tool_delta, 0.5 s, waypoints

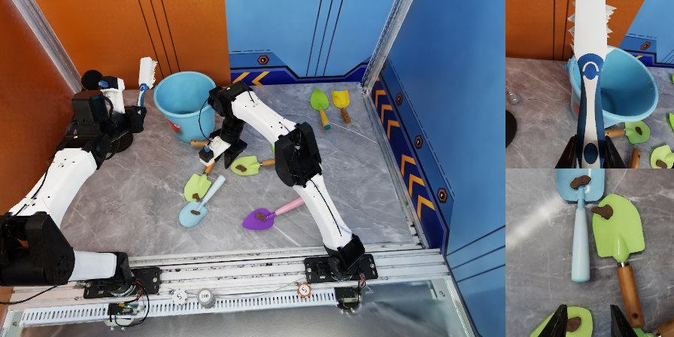R -94 784 516, -28 91 -30, -79 -4 61, 34. L -321 630 584, 23 46 86, 96 -26 -12, 22. Camera 878, 0 85 53, 100 0 0

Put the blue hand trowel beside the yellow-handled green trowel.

R510489505506504500501 L500500500500500500478
